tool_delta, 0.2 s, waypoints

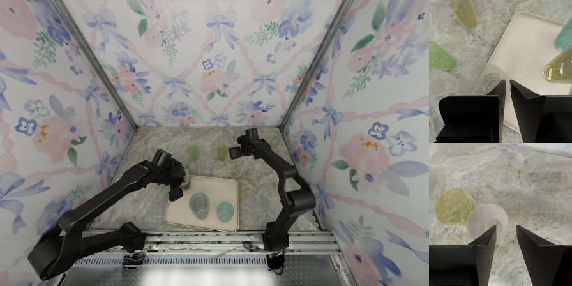R 161 691 492, -20 82 53, 95 5 29, 28. L -151 649 286, 50 83 25, 34 8 -94, 5. Camera 795, 0 78 63, 100 0 0

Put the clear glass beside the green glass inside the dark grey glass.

R502501526500501500500 L487501520500499500495
